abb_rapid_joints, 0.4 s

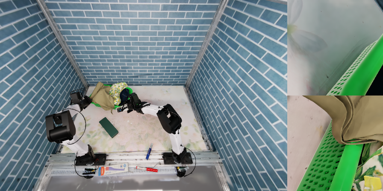R joints 42 117 80 3 -22 -72, 376 119 124, 31 79 -52, 66 21 72, 16. L joints 19 98 58 0 13 -37, 452 417 117, 77 3 -64, 49 -66 57, 19. Camera -142 -50 879, 65 -2 -76, -2 -100 1
T_ROB_R: MoveAbsJ [41.9,117.3,79.8,3.4,-22.5,-72.2], vmax, fine, tool0;
T_ROB_R: g_MoveTo 16.4;
T_ROB_L: MoveAbsJ [18.9,98.4,58.3,-0.2,12.7,-36.6], vmax, fine, tool0;
T_ROB_L: g_MoveTo 18.9;

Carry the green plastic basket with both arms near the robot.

T_ROB_R: MoveAbsJ [54.7,103.2,65.2,12.2,6.1,-63.2], vmax, fine, tool0;
T_ROB_R: g_MoveTo 0.0;
T_ROB_L: MoveAbsJ [18.2,100.2,66.8,-1.3,29.9,-29.0], vmax, fine, tool0;
T_ROB_L: g_MoveTo 0.0;
